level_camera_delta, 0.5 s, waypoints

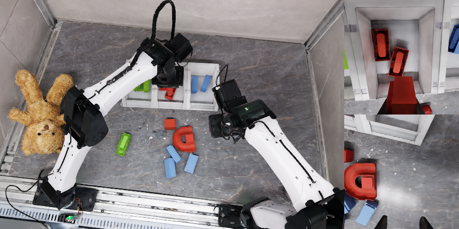R 168 736 272, -4 97 25, 99 0 14, 39. L 6 753 444, 11 97 23, 99 -9 -9, 23. Camera 878, 1 92 39, 100 -2 0

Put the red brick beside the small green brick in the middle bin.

R500500500500500500499 L496500508504495501487
